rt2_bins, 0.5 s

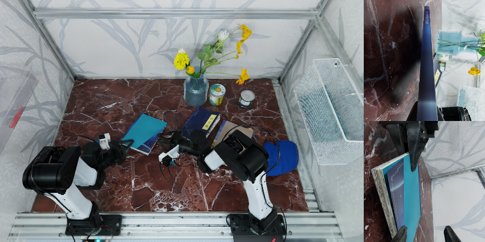R 322 67 99, 35 93 -12, 31 0 95, 37. L 320 199 64, 72 -62 -31, 25 -18 95, 11. Camera -92 -20 921, 52 0 -85, 0 -100 0

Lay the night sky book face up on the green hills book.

0 122 114 138 128 127 129 140 127 128 156 128 127 128 255
